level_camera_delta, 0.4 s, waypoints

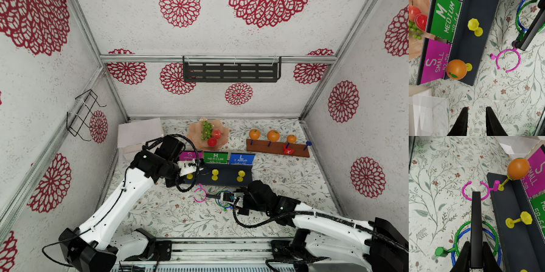R 98 771 286, -74 59 32, 16 -31 94, 14. L -87 670 345, 27 91 32, 24 26 -94, 21. Camera 894, 0 78 63, 100 0 0

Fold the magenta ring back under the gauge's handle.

R524478484547438508486 L548502451499578530505
